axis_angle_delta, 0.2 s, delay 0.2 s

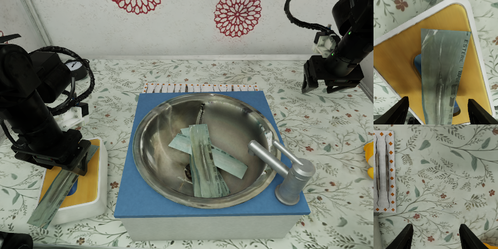R 417 -308 120, 33 -1 -94, -1 -100 1, 59. L 191 280 86, 0 0 -100, -20 -98 0, 72. Camera -71 13 486, 70 3 -72, 3 -100 -2

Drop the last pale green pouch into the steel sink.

right position: 0.0 0.0 0.0; gripper: 6.0
left position: 0.2 -0.1 -1.3; rotation: 0.21 0.97 -0.12 0.3; gripper: 7.3
